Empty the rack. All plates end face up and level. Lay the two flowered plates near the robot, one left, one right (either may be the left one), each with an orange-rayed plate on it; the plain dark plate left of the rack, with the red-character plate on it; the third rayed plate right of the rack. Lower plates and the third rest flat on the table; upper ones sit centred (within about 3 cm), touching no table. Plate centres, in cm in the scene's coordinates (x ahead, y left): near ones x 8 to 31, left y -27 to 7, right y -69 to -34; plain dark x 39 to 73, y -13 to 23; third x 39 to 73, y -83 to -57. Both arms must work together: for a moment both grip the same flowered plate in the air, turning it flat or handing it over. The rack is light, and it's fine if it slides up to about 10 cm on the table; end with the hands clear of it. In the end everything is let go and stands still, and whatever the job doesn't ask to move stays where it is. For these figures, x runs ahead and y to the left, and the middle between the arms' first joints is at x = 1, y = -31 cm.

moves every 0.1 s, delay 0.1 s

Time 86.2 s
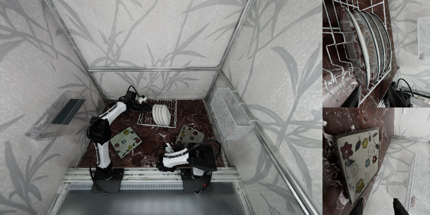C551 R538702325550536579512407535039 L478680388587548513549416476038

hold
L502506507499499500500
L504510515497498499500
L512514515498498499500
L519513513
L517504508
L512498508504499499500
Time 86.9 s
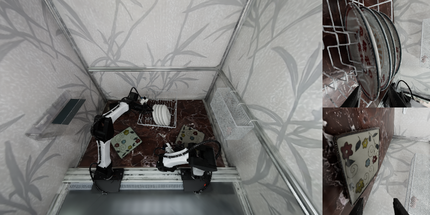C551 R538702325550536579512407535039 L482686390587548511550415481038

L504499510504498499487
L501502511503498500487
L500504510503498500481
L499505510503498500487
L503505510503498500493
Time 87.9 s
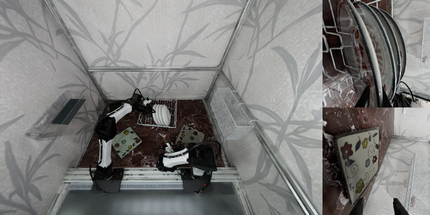C551 R538702325550536579512407535039 L487690391588547510548414481013

L499494509505497501488
L499492509505497501488
L498484508504497499500
L497474508504497497500
L494462508504497494500
L492449507504498491496
L489435506503498488496
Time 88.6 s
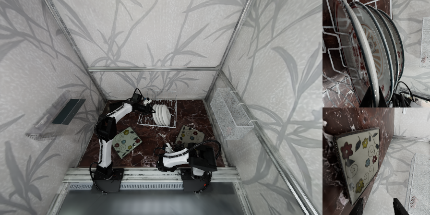C551 R538702325550536579512407535039 L487689391588547510548414481005

L486422506504498485496
L488427504505499486497
L489422501507501486497
L493429499509502488497
L492420498510502486497
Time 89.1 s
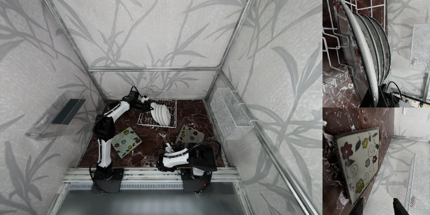C551 R538702325550536579512407535039 L483681393590542511543410489005

L494429497511502487497
L484426496511503488497
L487430496513503489497
L477427496513503490497
L473432496513503491497
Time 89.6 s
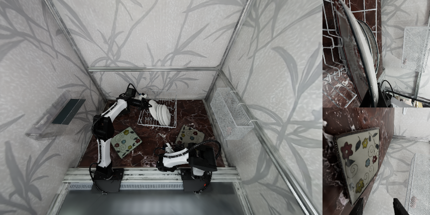C551 R538702325550536579512407535039 L480674394592538511538408491005

L471435496512503493497
L473442496512502494497
L482449493511504494497
L490457490510505493497
L492460491509505493497
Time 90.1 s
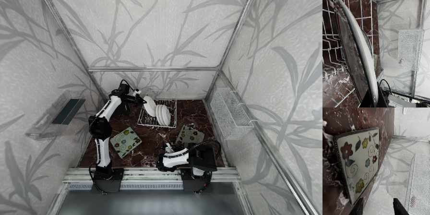C551 R538702325550536579512407535039 L471664396592537514538408489005

L491462493509505493497
L489461496510504493497
L489463498510504493497
L491469498509504493497
L494473497508504494497
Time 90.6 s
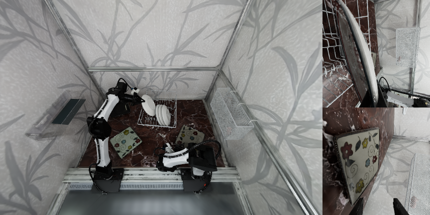C551 R538702325550536579512407535039 L468659395592536514538408487005

L497475497507504494497
L498475497508504493497
L499475498508504493497
L499475498508503493497
L499475498508503493497
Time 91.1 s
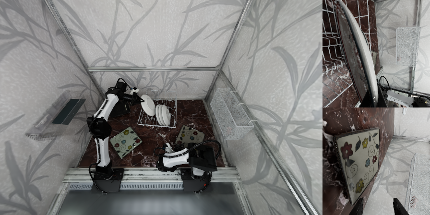C551 R538702325550536579512407535039 L467659395592536513537408487005

L499476499508503494497
L500478499508502495497
L501481499507502496497
L501488498504501498497
L500491497
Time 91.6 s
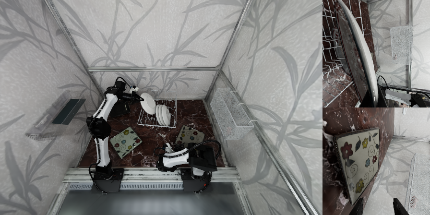C551 R538702325550536579512407535039 L466655395595530512532407482005

L500493498
L500493498
L500493498
L500494498
L500495499
L500498499
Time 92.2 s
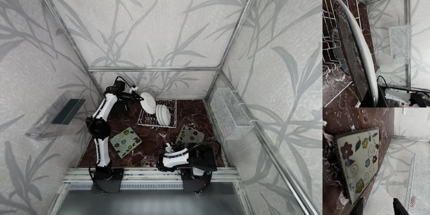C551 R538702325550536579512407535039 L466653394595530512532407481005

hold
L500503500
L500504501
L500504501
L500504501
L500504501
L500504501
L500504501
L500503501
L493497499502499502497
L487489498504497503497
L476482495510496507497
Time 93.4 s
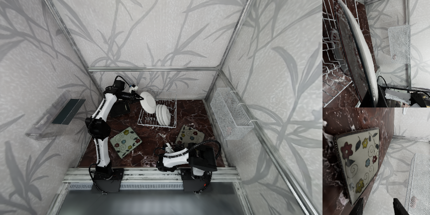C551 R538702325550536579512407535039 L466652394595529513532407479005

L468476493515494511497
L463476491519494517497
L461480489521494520497
L462491491520496523497
L462503493517496525497
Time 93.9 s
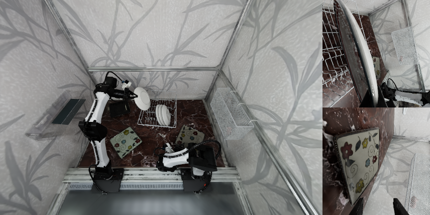C551 R538702325550536579512407535039 L455643393590536524542417463005

L462514497516497527497
L462520498515497528497
L462525500515499529497
L462529501514500530497
L462534505513501531497
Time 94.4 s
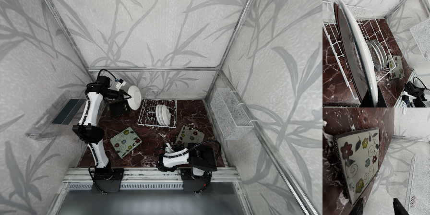C551 R538702325550536579512407535039 L443644391579551534561440448005

L461538507512501532497
L461540509512502532497
L460538512514502532497
L460535516516503532497
L459532519518504532497
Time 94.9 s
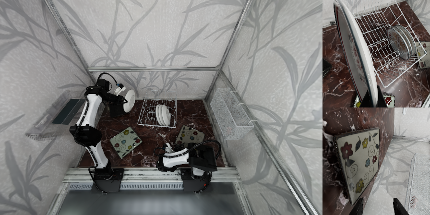C551 R538702325550536579512407535039 L432657391563568537572467439005

L458531522518504532497
L458530523519504532497
L458530524519504532497
L458529525520504532497
L457526527521504532497
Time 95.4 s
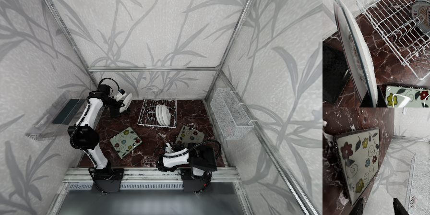C551 R538702325550536579512407535039 L422671394546578543570498429005

L457523528522503532497
L456521530522503532497
L456519530523503532497
L457518531524503532497
L457516530524502532497
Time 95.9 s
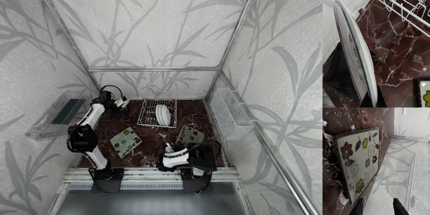C551 R538702325550536579512407535039 L412685399529580552558529423005

L457514531524502532497
L457511532525502532497
L457510532526501532497
L457511531526501532497
L458514530525500531497
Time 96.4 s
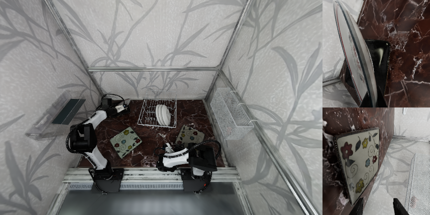C551 R538702325550536579512407535039 L402697403515575564536556426005

L460517530524500530497
L462523528521499528497
L465526525519498525497
L470524520516496520497
L473519518515494516497
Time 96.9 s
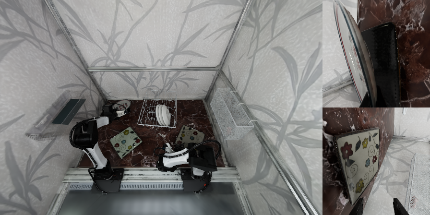C551 R538702325550536579512407535039 L395710409505566575511574434005

L477507515513493512497
L479505514512492509497
L479506511510491507497
L480510509508490506497
L480511505506490505497
